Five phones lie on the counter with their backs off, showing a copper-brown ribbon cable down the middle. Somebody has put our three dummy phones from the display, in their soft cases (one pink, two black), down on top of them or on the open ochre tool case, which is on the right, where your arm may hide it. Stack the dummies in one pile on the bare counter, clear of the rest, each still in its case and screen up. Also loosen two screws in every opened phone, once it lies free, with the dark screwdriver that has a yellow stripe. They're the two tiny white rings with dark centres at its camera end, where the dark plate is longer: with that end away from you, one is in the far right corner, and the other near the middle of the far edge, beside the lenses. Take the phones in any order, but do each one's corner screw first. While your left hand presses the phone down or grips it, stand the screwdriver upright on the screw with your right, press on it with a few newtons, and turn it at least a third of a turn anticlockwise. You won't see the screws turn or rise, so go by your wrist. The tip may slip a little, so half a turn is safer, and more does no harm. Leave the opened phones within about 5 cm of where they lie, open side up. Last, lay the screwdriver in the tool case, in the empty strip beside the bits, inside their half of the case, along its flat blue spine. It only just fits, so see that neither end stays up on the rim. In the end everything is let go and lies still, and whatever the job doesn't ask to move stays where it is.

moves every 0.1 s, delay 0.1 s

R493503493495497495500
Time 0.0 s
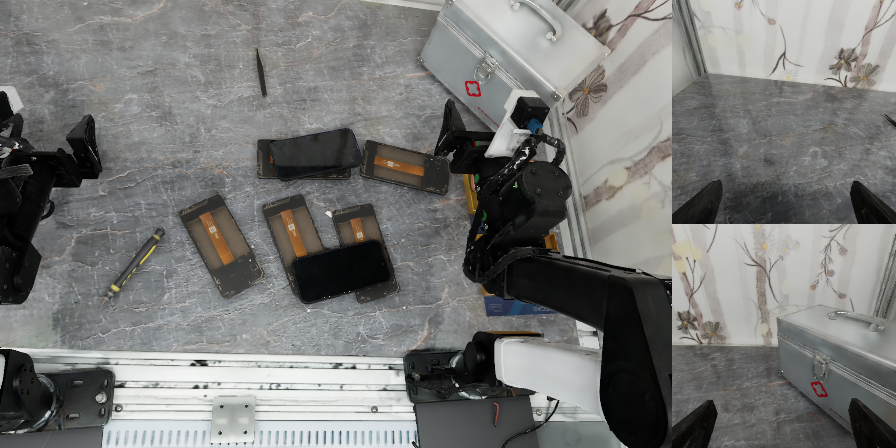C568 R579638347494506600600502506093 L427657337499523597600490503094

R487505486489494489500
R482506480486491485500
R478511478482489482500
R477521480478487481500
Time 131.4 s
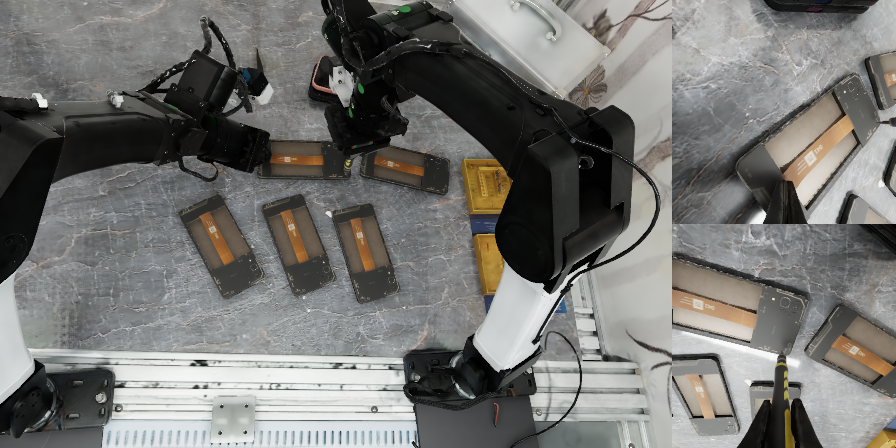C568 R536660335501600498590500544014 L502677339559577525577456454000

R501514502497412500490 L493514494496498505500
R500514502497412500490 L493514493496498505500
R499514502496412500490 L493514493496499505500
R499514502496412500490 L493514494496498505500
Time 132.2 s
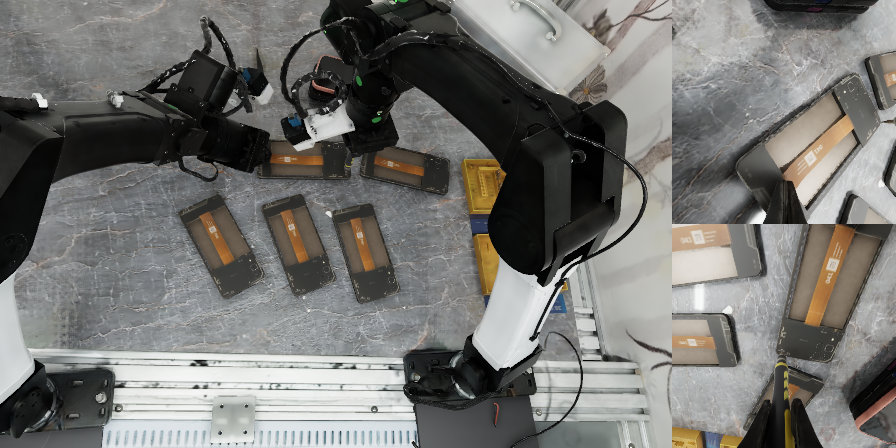C568 R535658337503600498471502596014 L502677339559577525577456454000

R503489509500512501490 L493514493496498505500
R503496511500518501490 L493514493496498505500
R501498514501521502490 L493514494496498505500
R500497516502523502490 L493514494496498505500
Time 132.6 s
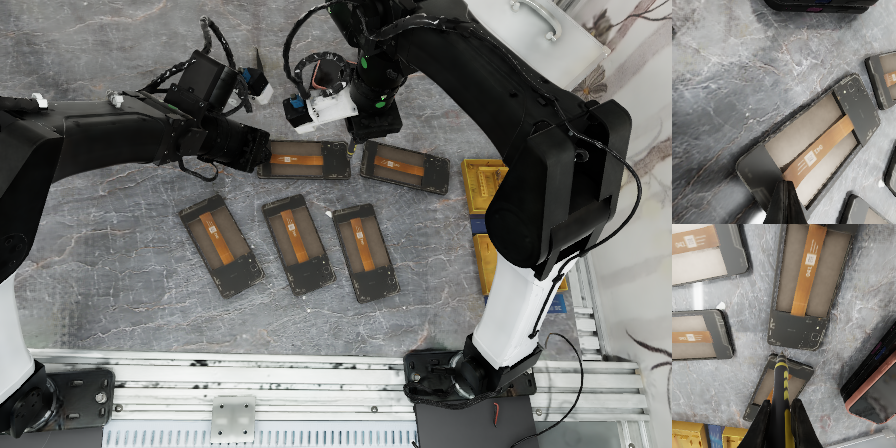C568 R536655339503600499480502598014 L502677339559577525577456454000

R499495518503524503490 L493514494496498505500
R498495519503524503490 L493514493496498505500
R498495515503541503490 L493514494496498505500
R497494510502558503490 L493514494496498505500
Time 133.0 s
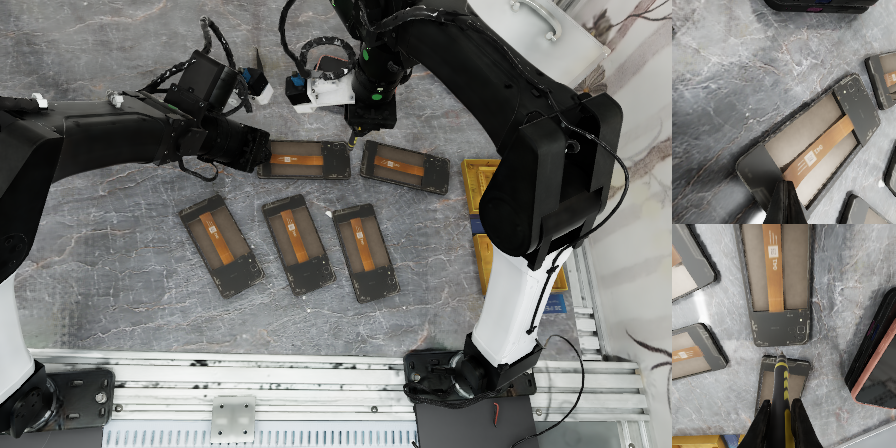C568 R536656344502600499503500600014 L502677339559577525577456454000

R497494506502572504490 L493514494496498505500
R497493505502580504490 L493514493496498505500
R497493504502583504490 L493514494496498505500
R497493504501585504490 L493514494496498505500
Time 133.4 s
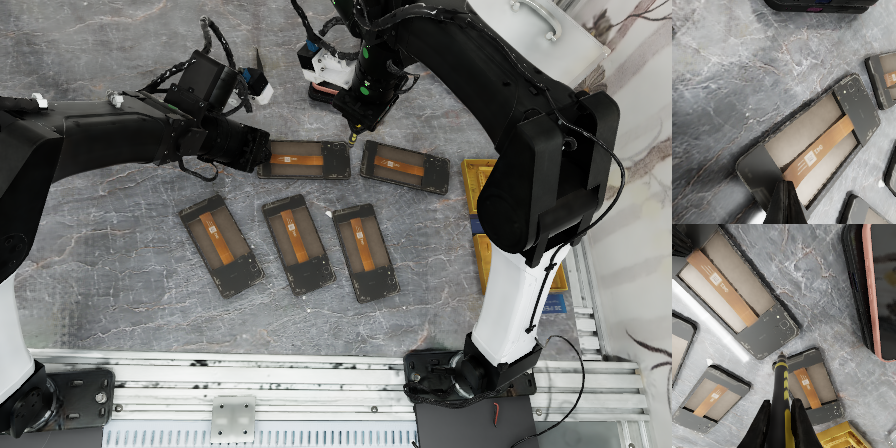C568 R537656344502600499563499577014 L502677339559577525577456454000

R497493503501586504490 L493514494496498505500
R496493503501587504490 L493514493496498505500
R496493503501587504490 L493514494496498505500
R495493503502587504490 L493514494496498505500
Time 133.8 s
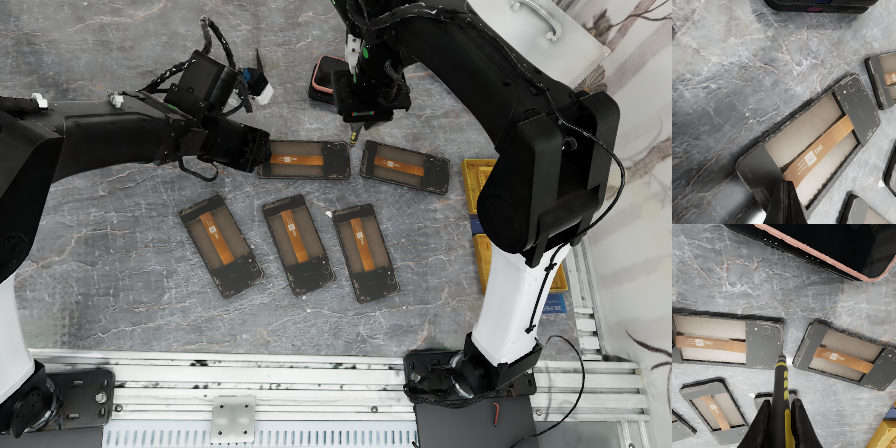C568 R537656344502600499600498507014 L502677339559577525577456454000

R495493503502587504490 L493514494496498505500
R495493504502587504490 L493514494496498505500
R495493504502587504490 L493514493496498505500
R495493504502587504490 L493514493496498505500
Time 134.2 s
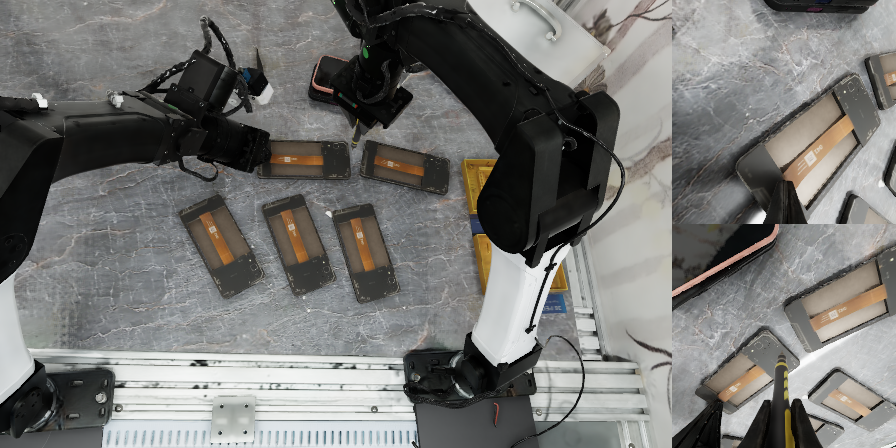C568 R537656344502600499572498431014 L502677339559577525577456454000

R495497504502563504490 L493514494496498505500
R495500504502540504490 L493514494496498505500
R495503504502520503490 L493514494496498505500
R495505503501510503490 L493514494496498505500
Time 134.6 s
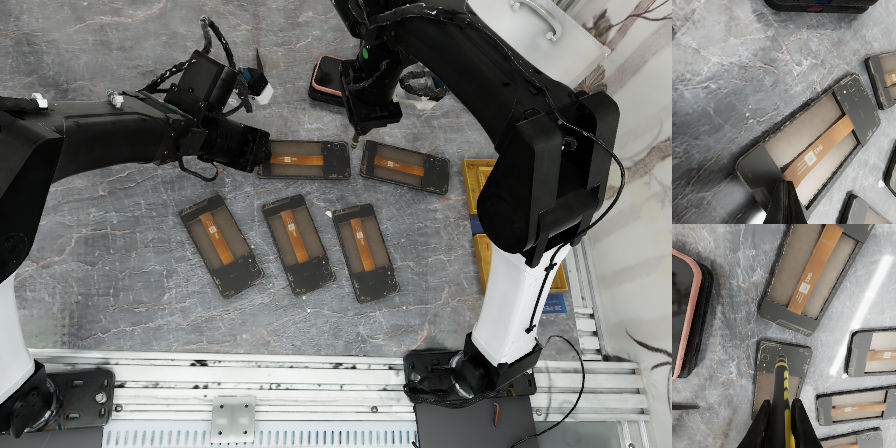C568 R537657344501600499521499402014 L502677339559577525577456454000

R495505504501505503490 L493514494496498505500
R496505504501503503490 L493514494496498505500
R496505503501502502490 L493514493496498505500
R496503503 L493514493496498505500
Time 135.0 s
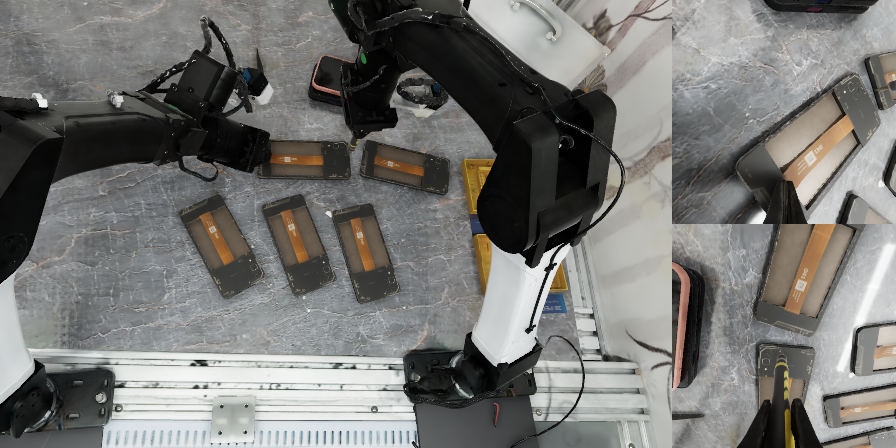C568 R537659344500600499516499401014 L502677339559577525577456454000

R496500503 L493514494496498505500
R496499503 L493514494496498505500
R496499502 L493514494496498505500
R497499502 L493514494496498505500
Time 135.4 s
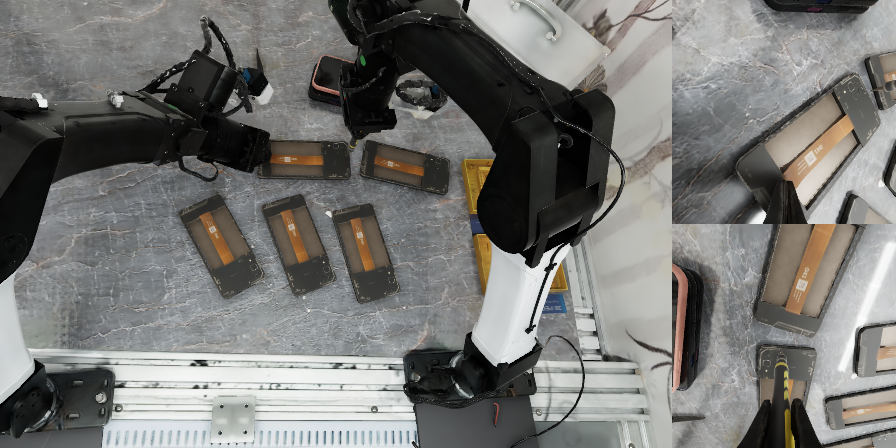C568 R536660344500600500515500401014 L502677339559577525577456454000

R497499502 L493514493496498505500
R498499502 L493514494496498505500
R498498502 L493514493496498505500
R499498502 L493514494496498505500
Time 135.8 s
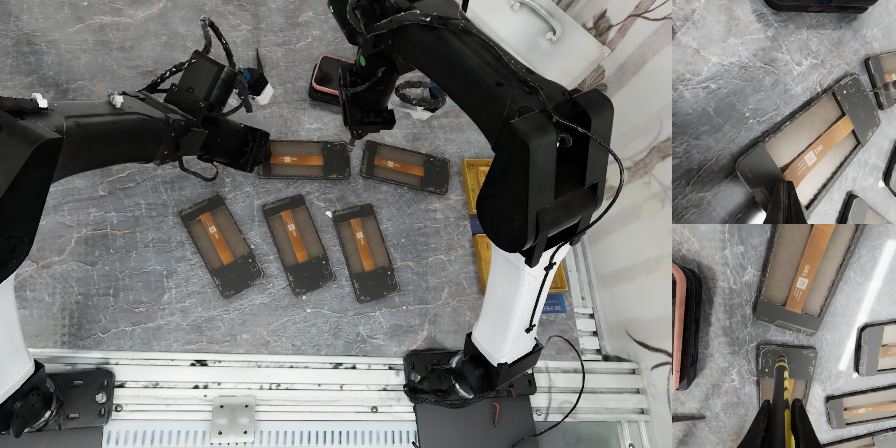C568 R536660345499600500515500401014 L502677339559577525577456454000

R499497502 L493514494496498505500
R499497502 L493514494496498505500
R499497502 L493514493496498505500
R499498501 L493514494496498505500
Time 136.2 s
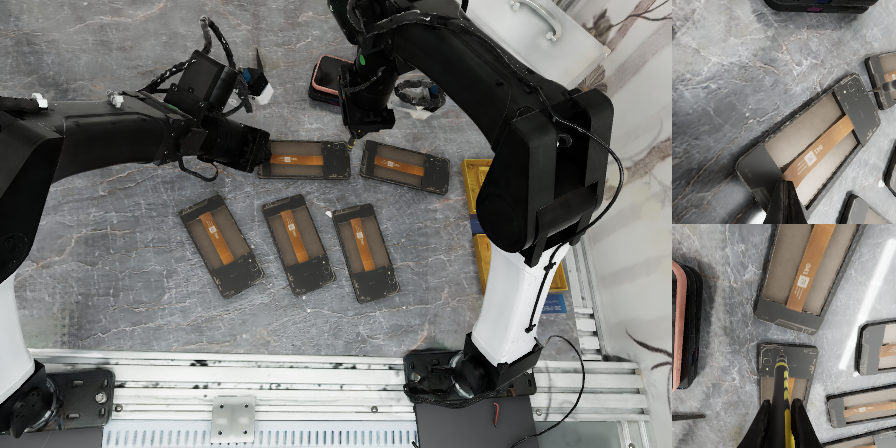C568 R536660345499600500515500401014 L502677339559577525577456454000

L493514494496498505500
L493514494496498505500
L493514494496498505500
R500501499 L493514494496498505500
R499503498 L493514494496498505500
R500504498 L493514493496498505500
R500505498499500499490 L493514493496498505500
R501506497 L493514493496498505500
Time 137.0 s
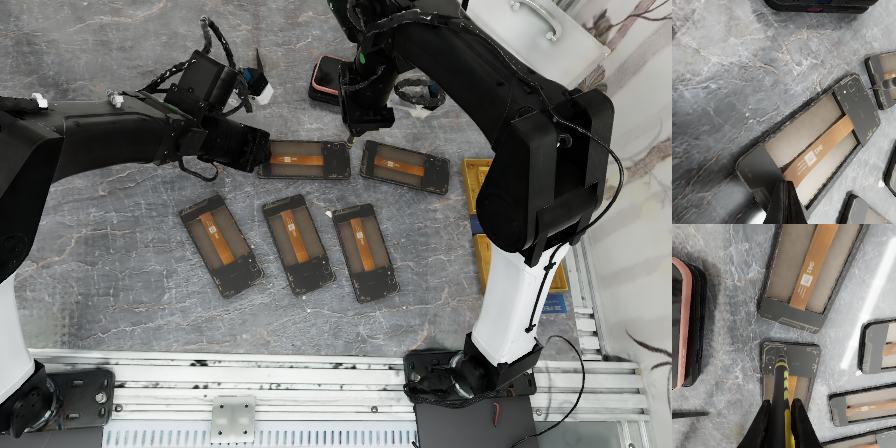C568 R535659345498600501514501401014 L502677339559577525577456454000

R501505497 L493514494496498505500
R501505497 L493514494496498505500
R501504497 L493514494496498505500
R501504497 L493514494496498505500
R501504497 L493514494496498505500
R501504497 L493514494496498505500
R501503497 L493514494496498505500
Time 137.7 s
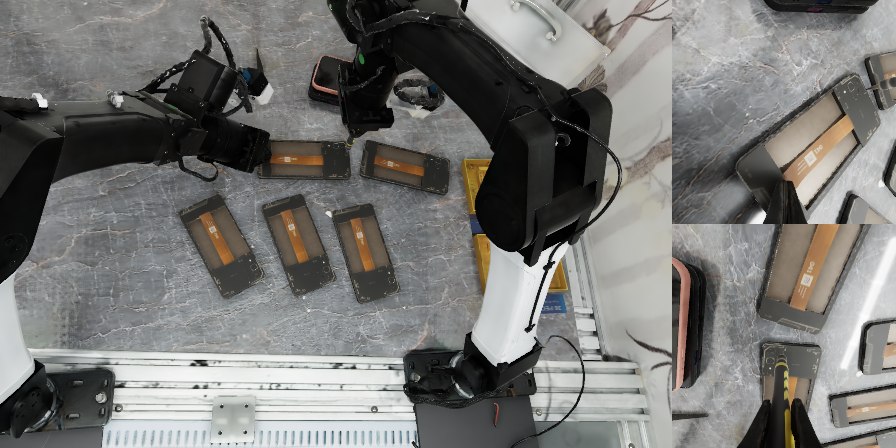C568 R535660345499600500514500401014 L502677339559577525577456454000

R500502498 L493514494496498505500
L493514493496498505500
L493514493496498505500
L493514494496498505500
L493514494496498505500
L493514494496498505500
L493514494496498505500
L493514494496498505500
R501506499498500500490 L493514493496498505500
R501510498497500499490 L493514494496498505500
R501513498496500499490 L493514493496498505500
R501516498495500498490 L493514494496498505500
R502516498495476498490 L493514494496498505500
